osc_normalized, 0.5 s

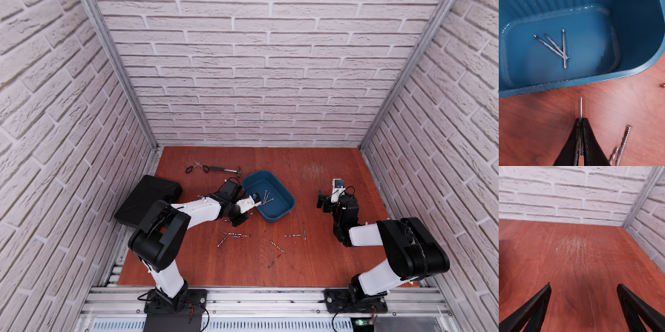R 386 -297 91, 93 -9 -36, -6 -99 10, 89. L 308 76 38, 25 -45 -86, -91 -42 -4, 2. Camera -115 71 882, 64 -1 -77, -1 -100 1

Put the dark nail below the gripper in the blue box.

[0.000, 0.000, 0.000, 0.000, 0.000, 0.000, -1.00, 0.190, -0.179, 0.760, 0.278, -0.161, -0.331, 0.99]
